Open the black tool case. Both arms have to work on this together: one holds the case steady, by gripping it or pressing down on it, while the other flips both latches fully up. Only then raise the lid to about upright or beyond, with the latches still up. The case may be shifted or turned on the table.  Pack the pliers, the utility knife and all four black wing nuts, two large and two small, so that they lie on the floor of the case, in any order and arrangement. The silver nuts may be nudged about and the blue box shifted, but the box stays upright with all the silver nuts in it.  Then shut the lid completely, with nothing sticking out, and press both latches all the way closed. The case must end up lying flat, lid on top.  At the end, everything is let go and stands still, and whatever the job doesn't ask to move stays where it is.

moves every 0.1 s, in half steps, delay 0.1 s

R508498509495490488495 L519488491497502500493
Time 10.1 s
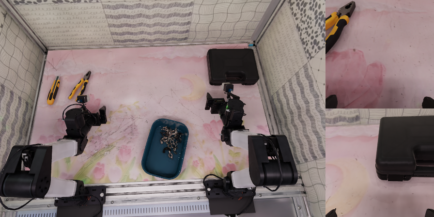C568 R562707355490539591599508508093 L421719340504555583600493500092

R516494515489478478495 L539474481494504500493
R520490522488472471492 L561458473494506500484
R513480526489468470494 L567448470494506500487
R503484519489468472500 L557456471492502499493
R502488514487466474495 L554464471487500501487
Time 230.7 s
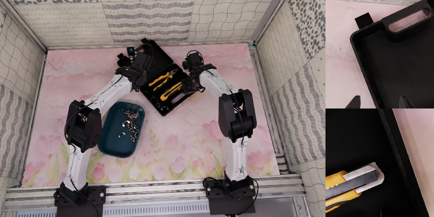C568 R531725370488596525595504530000 L462708384470571563594511532044

R522566443471502488500 L447512534520450493500
R522566443471502488500 L449516527517458495500
R522566443471502488500 L459508515511468498500
R522566443471502488500 L467502514510474499500
R522566443471502488500 L474498513511478501500
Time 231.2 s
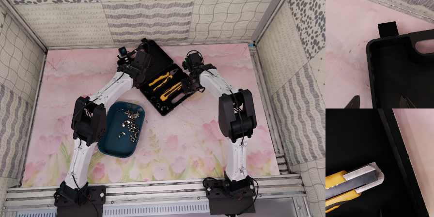C568 R531725370488596525595504530000 L456713389460569561586504551044

R522566443471502488500 L475502511510480502500
R522566443471502488500 L473506508507480502500
R522566443471502488500 L474508510507482502500
R522566443471502488500 L475504508507482502500
R522566443471502488500 L475502508507482502500
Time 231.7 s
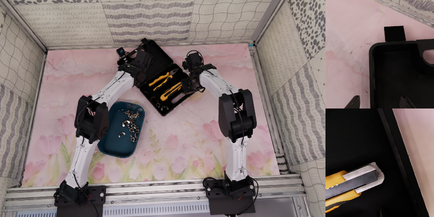C568 R531725370488596525595504530000 L454715391456567560581501559044

R522566443471502488500 L477500507508486503500
R522566443471502488500 L479496503504488504500
R522566443471502488500 L482494500504490504500
R522566443471502488500 L484494500502492506500
R522566443471502488500 L484494500502494506500
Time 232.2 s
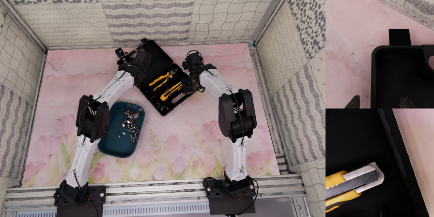C568 R531725370488596525595504530000 L453716392454567559578499562044

R522566443471502488500 L484494500502494506500
R522566443471502488500 L487494501502496506500
R522568443471502488500 L492496499
R522566443471502488500 L494498500
R522566443471502488500
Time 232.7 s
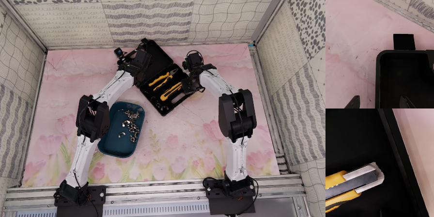C568 R531725370488596525595504530000 L451715392451564559577500564044

R522566443471502488500
R522566443471502488500
R522566443471502488500
R522566443471502488500 L494510508
R522566443471502488500 L485520516
R522566443471502488500 L479528524499500499500
R522566443471502488500 L476534530
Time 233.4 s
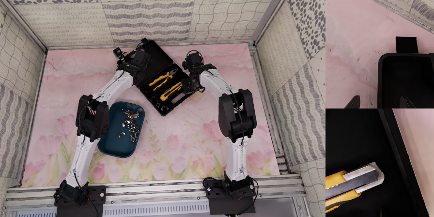C568 R531725370488596525595504530000 L448717393450564558576500565044

R522566443471502488500 L481532533500502497496
R522566443471502488500 L488526535
R522566443471502488500 L501512528503506495500
R522566443471502488500 L511502522503506495500
R522566443471502488500 L516496515503506495495
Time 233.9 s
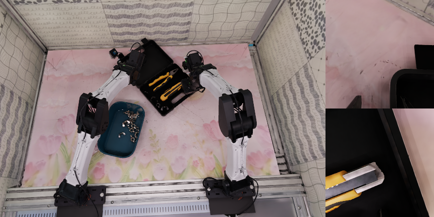C568 R531725370488596525595504530000 L443723397447564556574502567041

R522566443471502488500 L519494513503506495495
R522566443471502488500 L516498510502506496490
R522566443471502488500 L516498510502506496490
R522566443471502488500 L514498507502506496490
R522566443471502488500 L510500505500504497490
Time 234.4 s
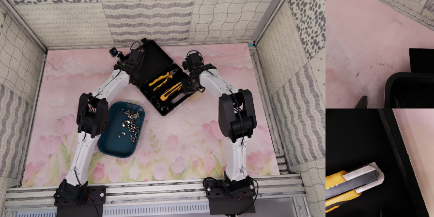C568 R531725370488596525595504530000 L443723398449564557575501566027

R522566443471502488500 L507502502500502497490
R522566443471502488500 L503500500499500499490
R522566443471502488500 L500500500500500500491
R522566443471502488500 L499500499500500500493
R522566443471502488500 L497502497499500501495
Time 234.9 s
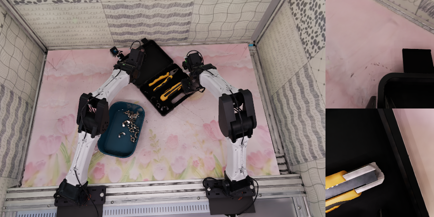C568 R531725370488596525595504530000 L444722399451564558576499565009

R522566443471502488500 L497502497499500501495
R522566443471502488500 L496502496499500501495
R522566443471502488500 L498502494499498501495
R522566443471502488500 L499502496499498501495
R522566443471502488500 L498486494499498501505
R522566443471502488500 L496470496
R522566443471502488500 L496452496
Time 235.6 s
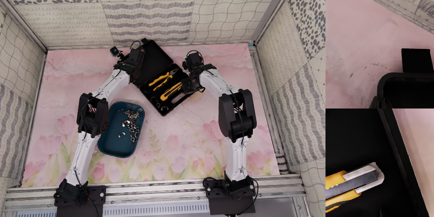C568 R531725370488596525595504530000 L445722399451565558576499565005

R522566443471502488500 L496436496
R522566443471502488500 L496422498
R522566443471502488500 L497408503
R522566443471502488500 L497418503
R522566443471502488500 L498430504
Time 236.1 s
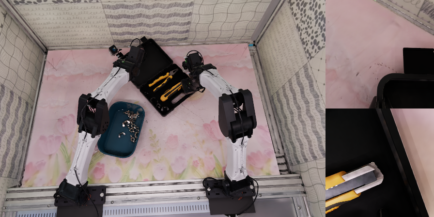C568 R531725370488596524595504530000 L444718398450567556575500566005

R522566443471502488500 L498442504505502503500
R522566443471502488500 L498446504505502503500
R522566443471502488500 L497446505505502503500
R522566443471502488500 L497446505505502503500
R522566443471502488500 L497448505505502503500
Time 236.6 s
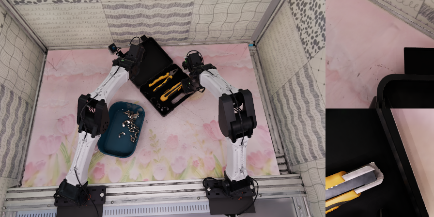C568 R531725370488596524595504530000 L444716398450567556575501566005

R522566443471502488500 L497456505505502503500
R522566443471502488500 L498462504505502503500
R522566443471502488500 L497466503505502503500
R522566443471502488500 L497468503
R522566443471502488500 L500458500515502511507
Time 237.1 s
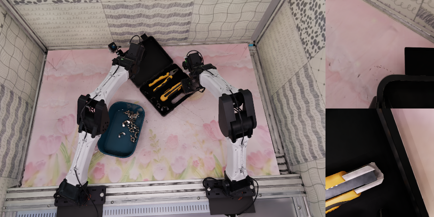C568 R531725370488596524595504530000 L445715398450566556575501566005

R522566443471502488500 L506450495524500518500
R522566443471502488500 L509442489526498520500
R522566443471502488500 L513446488525496516500
R522566443471502488500 L515456487522496513500
R522566443471502488500 L517460483521496511500
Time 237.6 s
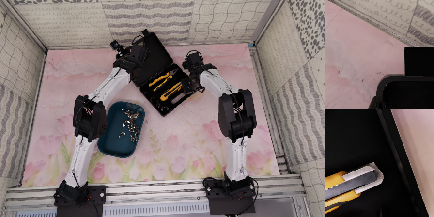C568 R531725370488596524595504529000 L446705396446555563576502564006

R522566443471502488500 L518460478521496511500
R522566443471502488500 L523462474519498510500
R522566443471502488500 L526462472518498508500
R522566443471502488500 L526466472516498510500
R522566443471502488500 L526470472515496508500
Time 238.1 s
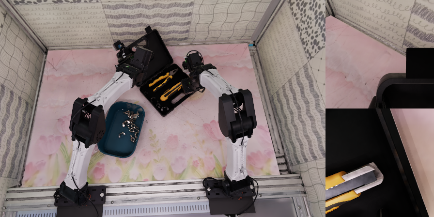C568 R531725370488596524595504529000 L450696392442544568576502564006

R522566443471502488500 L527474473517498507500
R522566443471502488500 L520486480513498502500
R522566443471502488500 L515494487508498501500
R522566443471502488500 L510502494507498499500
R522566443471502488500 L507506496506498498500
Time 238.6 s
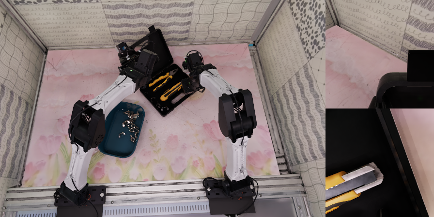C568 R531725370488596524595504529000 L453691388439538570576502565006

R522566443471502488500 L507506496506498498500
R522566443471502488500 L507506496506498498500
R522566443471502488500 L506508498
R522566443471502488500 L504508499
R522566443471502488500 L504510502
R522566443471502488500 L504510502
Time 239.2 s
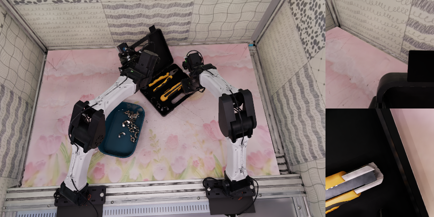C568 R531725370488596524595504529000 L453690388439536570576501565006

R522566443471502488500 L504510502
R522566443471502488500 L504510502
R522566443471502488500 L503510503
R522566443471502488500 L503510503
R522566443471502488500 L503510503
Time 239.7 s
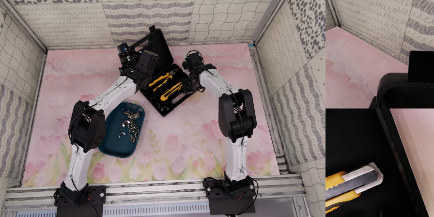C568 R531725370488596524595504529000 L453690388439536570575500566006

R522566443471502488500 L503510503
R522566443471502488500 L503510503
R522566443471502488500 L501510501
R522566443471502488500 L501510501
R522566443471502488500 L501510501
R522566443471502488500 L501510501
R522566443471500488500 L501508501
R522566443471502488500 L503508500
R522566443471502488500 L503508500
R522566443471500488500 L503508500
R522566443471500488500 L503508500
R522566443471502488500 L503508500
R522566443471502488500 L503508500
R522566443471502488500 L503508500
R522566443471500488500 L511498488
R522566443471502488500 L520490474497498500500
R522566443471502488500 L529480461503498503500
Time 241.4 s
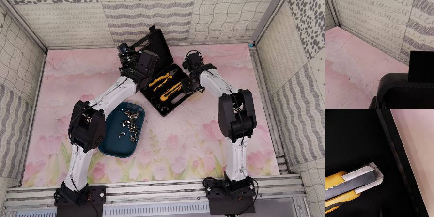C568 R531725370488596524595504529000 L453690388438535570575499566005

R522566443471502488500 L538472450505498506500
R520566445471502488500 L547468445507502507500
R520566445472500490500 L555466441507504507500
R519566446472500490500 L557468441507506507500
R519566446472500490500 L559472440507506507500
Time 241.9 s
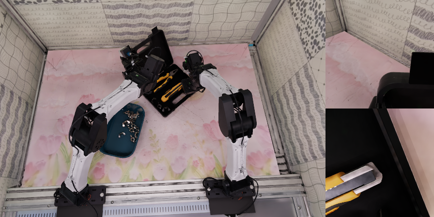C568 R531725370490597524596503529000 L458686380434527570573500569005

R519566446472500490500 L557478441507506507500
R516566446472500490500 L557486444507506507500
R516566446472500490500 L544492459504506504500
R518566444472500490500 L539498463503506503500
R516566446472500490500 L536500465500506503500
